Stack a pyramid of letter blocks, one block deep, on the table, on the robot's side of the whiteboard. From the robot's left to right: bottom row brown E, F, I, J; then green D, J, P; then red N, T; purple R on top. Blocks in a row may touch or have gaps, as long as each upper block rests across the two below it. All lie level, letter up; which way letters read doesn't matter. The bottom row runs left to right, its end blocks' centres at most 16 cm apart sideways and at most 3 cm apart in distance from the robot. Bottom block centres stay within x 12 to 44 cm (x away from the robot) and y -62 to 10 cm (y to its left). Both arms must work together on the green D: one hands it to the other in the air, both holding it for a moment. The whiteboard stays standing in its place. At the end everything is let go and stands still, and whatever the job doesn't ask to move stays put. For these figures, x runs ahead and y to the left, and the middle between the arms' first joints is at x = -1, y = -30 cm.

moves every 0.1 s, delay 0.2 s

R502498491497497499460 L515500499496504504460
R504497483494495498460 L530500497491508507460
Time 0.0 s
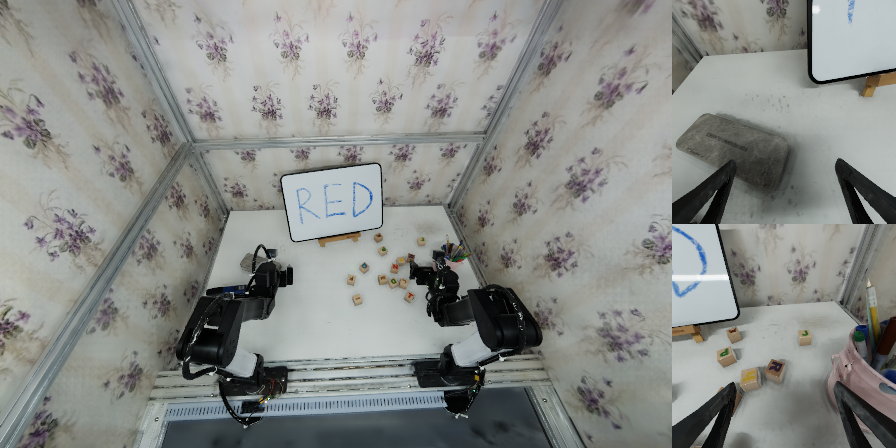C549 R583704381496527596600506502092 L440712378496550586600506502092

R502496483495494498479 L528497499493507507479
R501498482493493497500 L528491501493507508500
R498507479489490497500 L528492499491508510500
R499507479489491497500 L527493499491507510500
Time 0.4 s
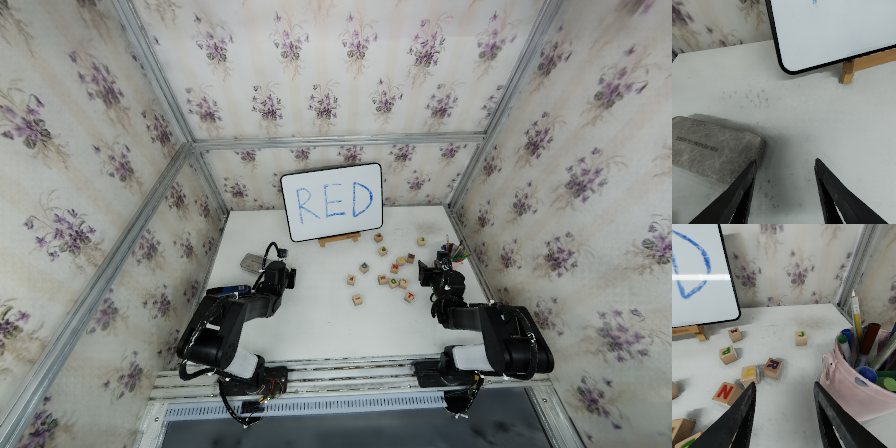C549 R585701377495528596600504504053 L450713377502557582599509492052

R498506476489489497500 L532494497491510510500
R497509474488488497500 L532497495489510511500
R497507477489489498500 L528499496490509511500
R495504476489487498500 L531500496489511511500
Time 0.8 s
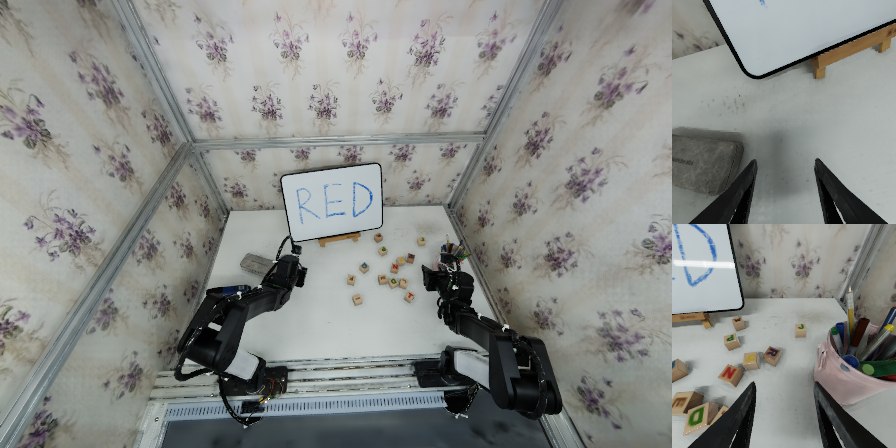C549 R587700371491535593600502509053 L461711377506564576597515480052

R495502475489486498500 L532504494488512511500
R496497478491487499500 L528504495489511510500
R495496478492486499500 L532502495490513510500
R493498477492485500500 L534502494489514510500
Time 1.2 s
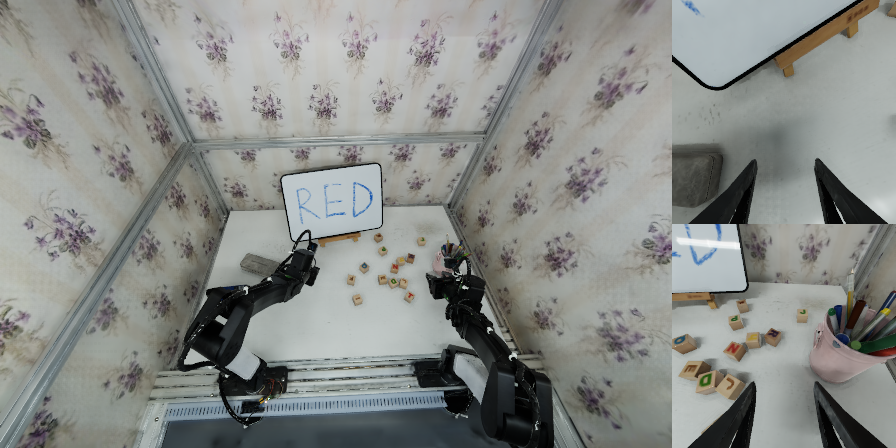C549 R589701364485544589599500516053 L473711376510572569592520466052

R493497480493487500500 L532501495490513508500
R491496487496489500500 L535501494490515507500
R490496493498491500500 L536502492489516507500
R492495496500494501500 L533502493490515506500
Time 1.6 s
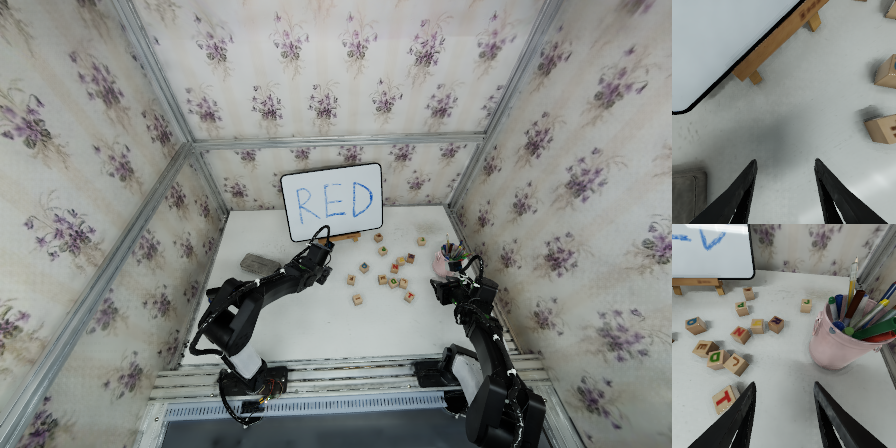C549 R591701358479551583597501524053 L484710376513579560584523452052

R495492499502496501500 L536501492490517505500
R496490501503497500500 L538501491489518505500
R497490502503497500500 L534501492491516505500
R498491502503497500500 L537501491490518504500
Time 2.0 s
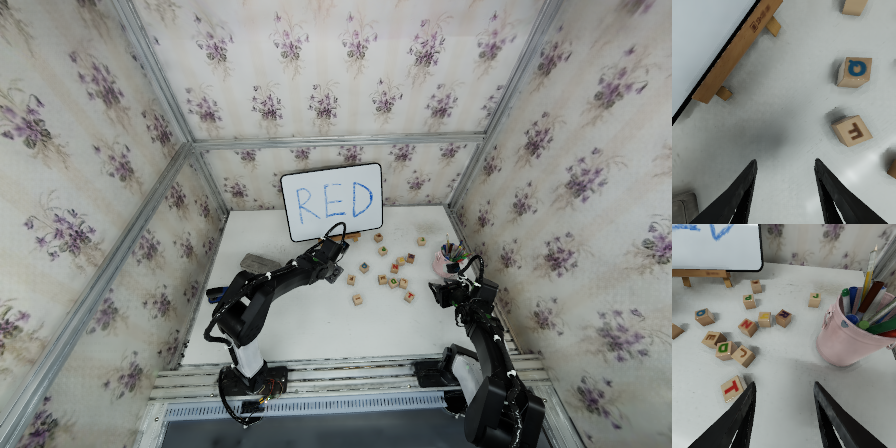C549 R589702357475553581596502528053 L496710375518584551575522438052

R498493502 L538502489490519504500
R499497500 L534502492491517503500
L536502490491518503500
L537502489490520503500
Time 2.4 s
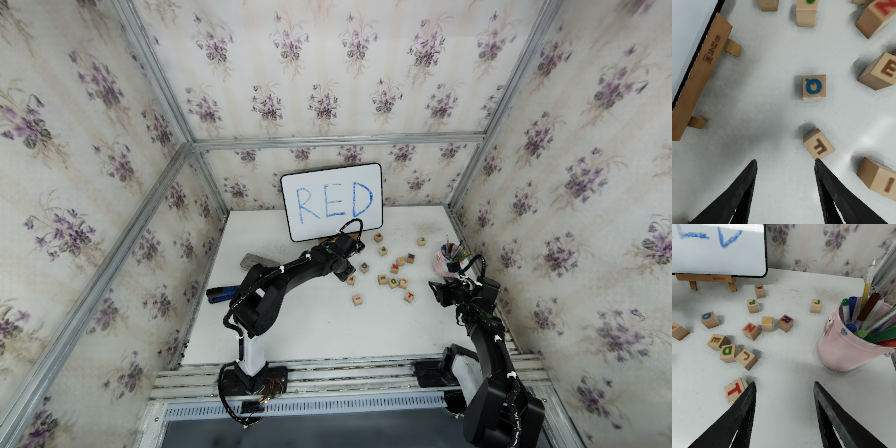C549 R588700357473551582595501531053 L508710375523588541563519424052

L535502491491518502500
L537502489491519501500
L537504486491520501500
L533503488491519501500
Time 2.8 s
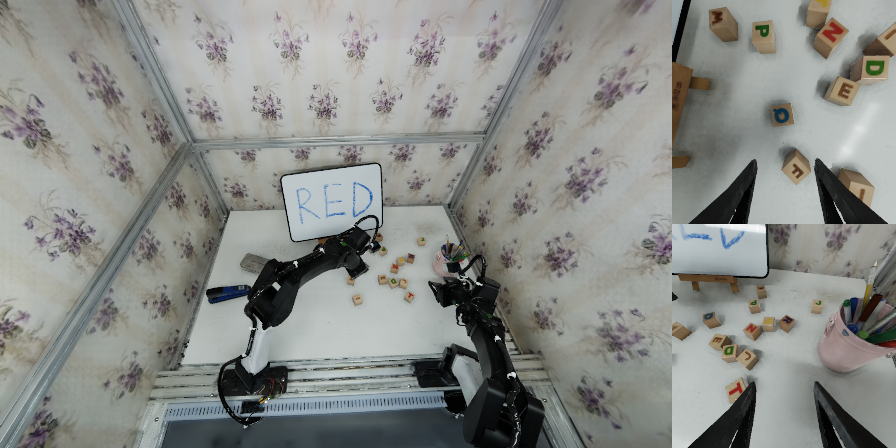C549 R588700357472551582595502531053 L521709375529591531549514414052

L531505487492518500500
L527506487492517500500
L525507488493515500500
L522507490493513500500
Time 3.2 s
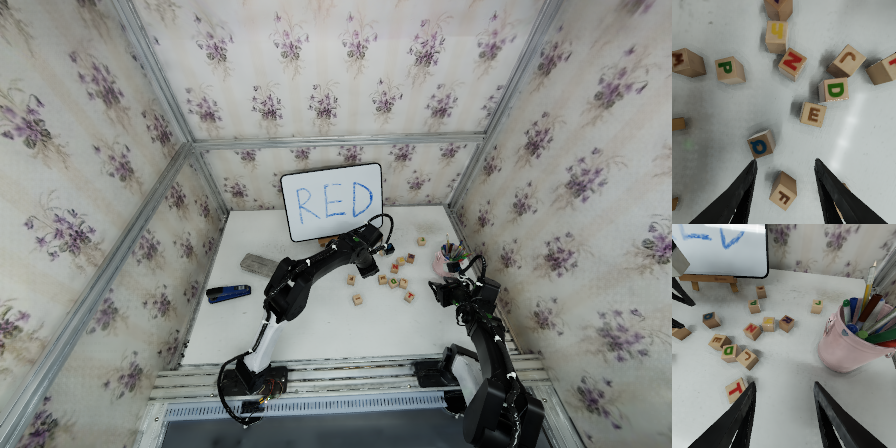C549 R588700357472551582595502531053 L533710373534592520533509406052

L514506490494510500500
L510507491495509500500
L508507491495508500500
L509508493496508499500
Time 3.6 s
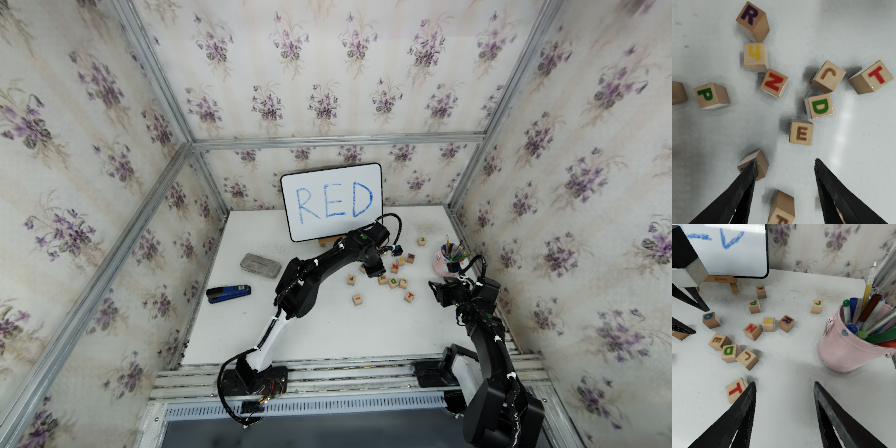C549 R588700357472551582595502531053 L539711373537592513523505403052

L510509494496507499500
L510509493496507499500
L511508494496507499500
L509507493496507499500
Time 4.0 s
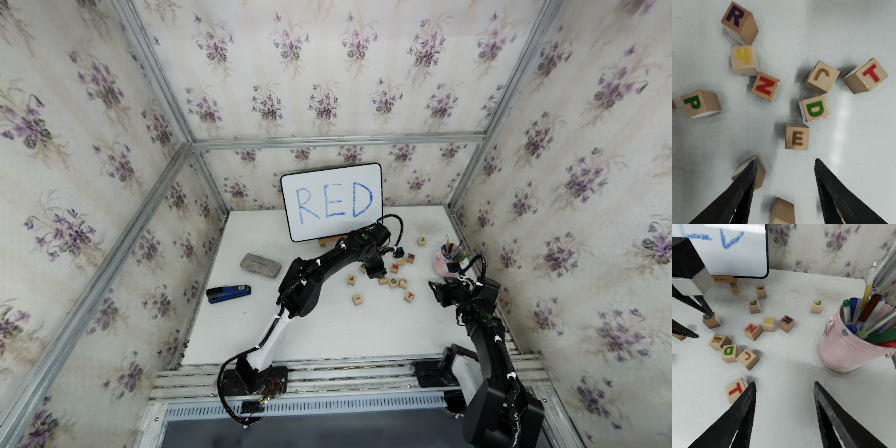C549 R588700357472551582595502531053 L541713372538592510518503402052

L506505494497505499500
L503504494497504500500
L503503494497503500500
L503503495497503500500
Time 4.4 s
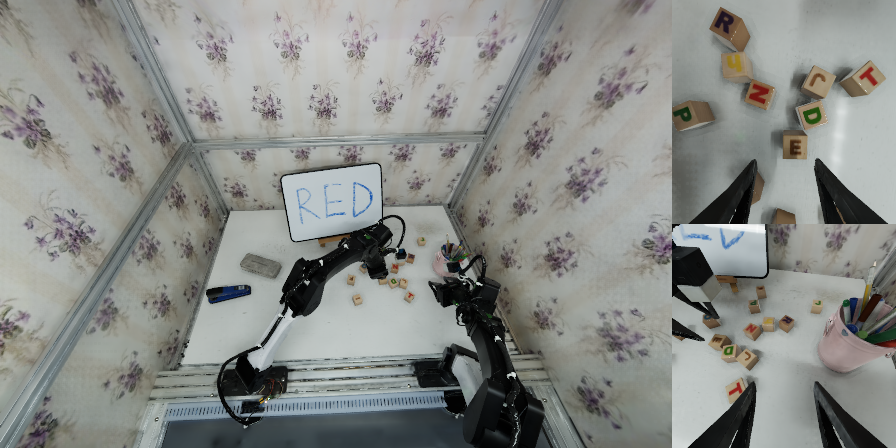C549 R588700357472551582595502531053 L543714372539592507514502401052

L503503495497502500500
L502503496
L501502496
hold
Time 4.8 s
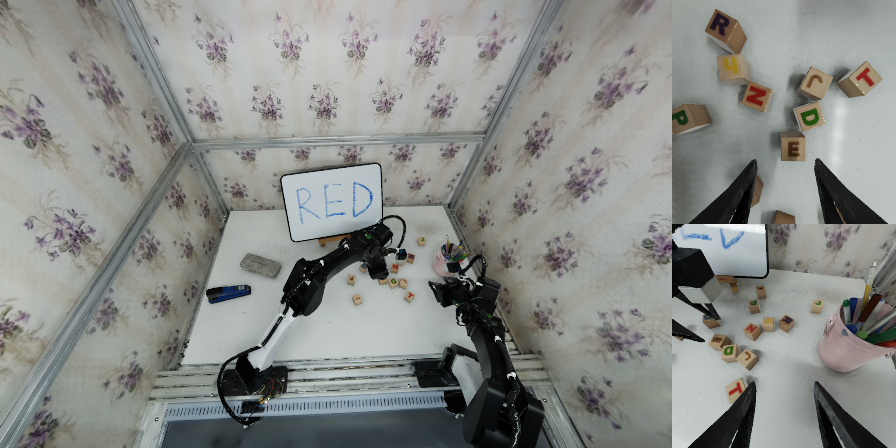C549 R588700357472551582595502531053 L544715371539592505512500401052

hold
hold
hold
hold
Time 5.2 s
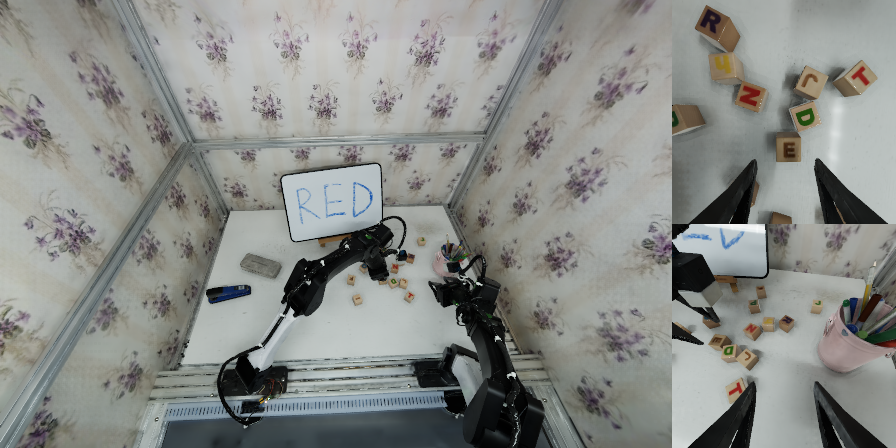C549 R588700357472551582595502531053 L544715370539592503512499401052

hold
L502508499
L504514498501500499500
L505518497
L504518497
L504512500
L503511502
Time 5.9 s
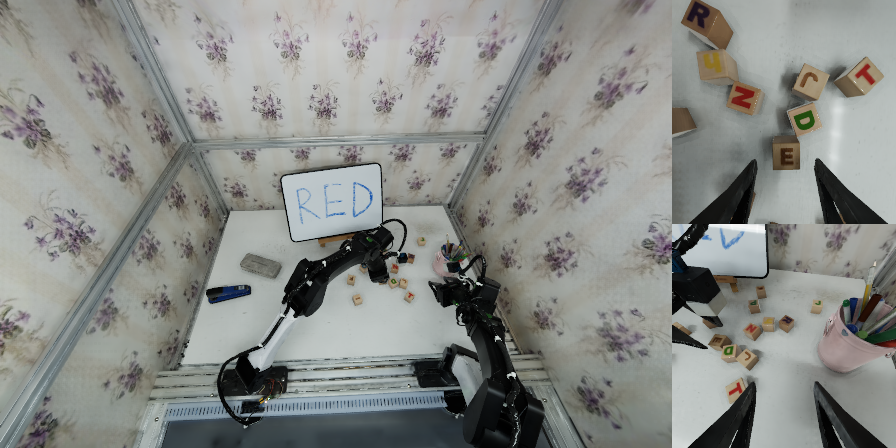C549 R588700357472551582595502531053 L545718369539592503511499401052

L500514501
L498516500
L499516500
L499515500
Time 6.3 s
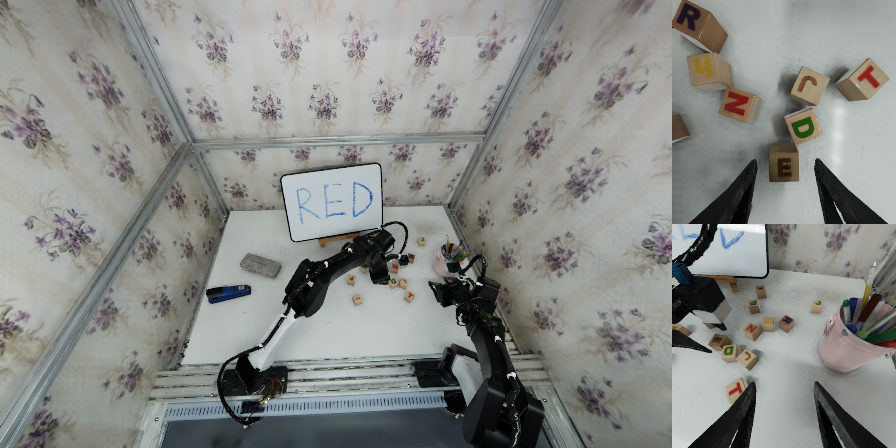C549 R588700357472551582595502531053 L546720369540592504510500400052

L499512500
L499510500
L499508500
L498507500
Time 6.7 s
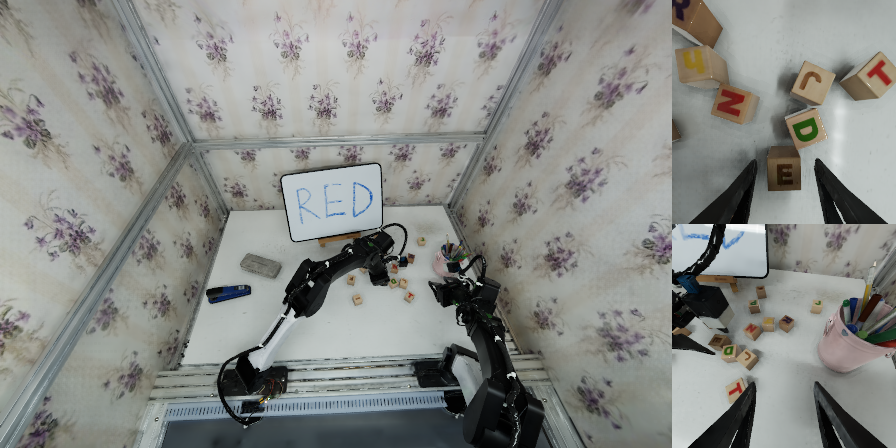C549 R588700357472551582595502531053 L546723369540591504510500400052

L497507499
L497507499
L498506499
hold
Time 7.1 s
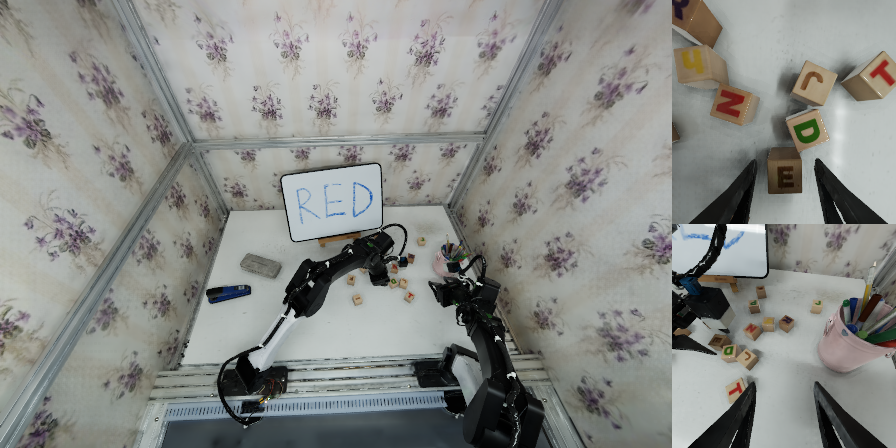C549 R588700357472551582595502531053 L546724369540592504510500400052

hold
hold
hold
hold
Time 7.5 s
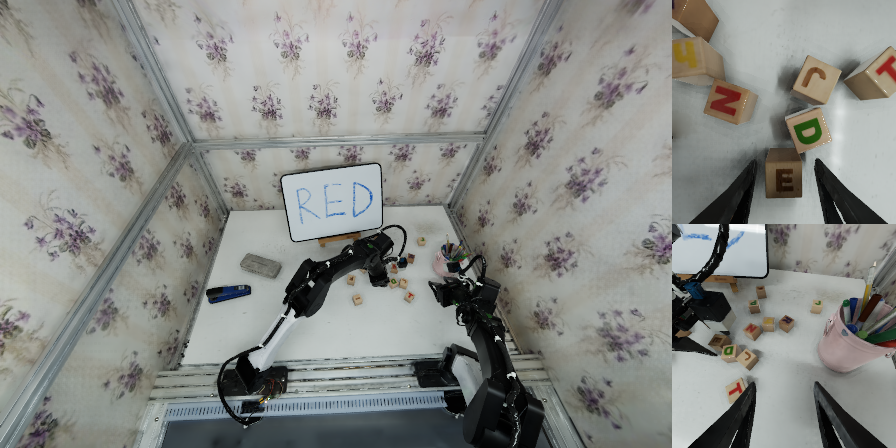C549 R588700357472551582595502531053 L546724369540592504511499401052

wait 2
L499499501500500501460
L499499501500500501460
L499499500500500501468
L500499500500500500472
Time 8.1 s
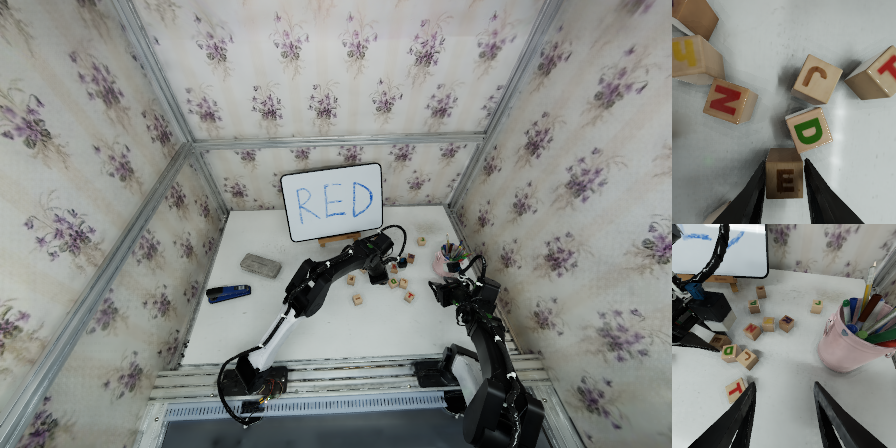C549 R588700357472551582595502531053 L546725369540592504511499401031

L500499500500500500472
L500499500500500500472
L498484499
L496470497
L484460488501501500490
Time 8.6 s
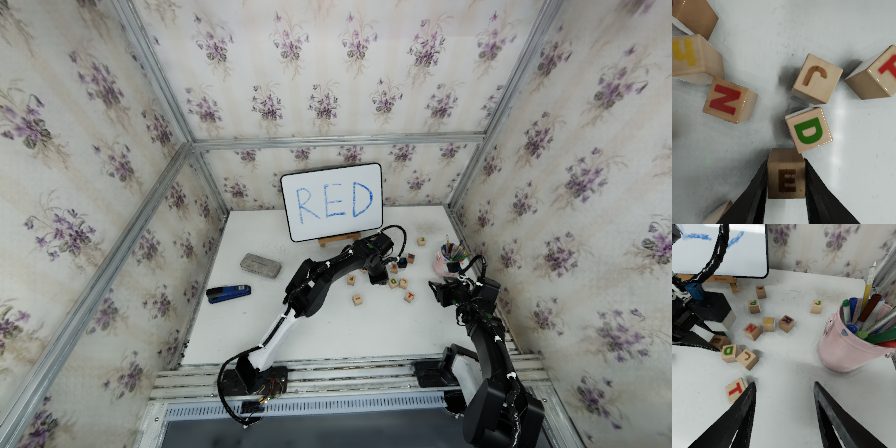C549 R588700357472551582595501531053 L546725369540592504511499401029

L473453478501502499490
L465456472502503498490
L466459472504503496490
L474469481504503495490
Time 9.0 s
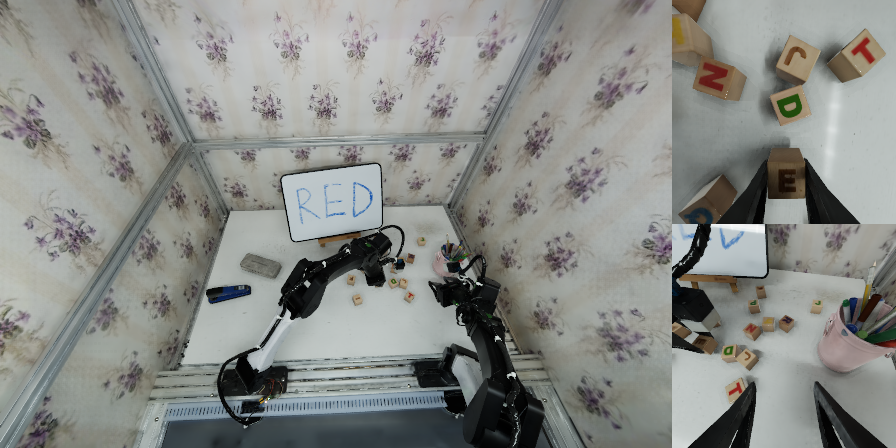C549 R588700357472551582595501531053 L539720363535594500511496401029

L475480483504503494490
L474485484504503494490
L472485482504502494490
L473481481504503493490
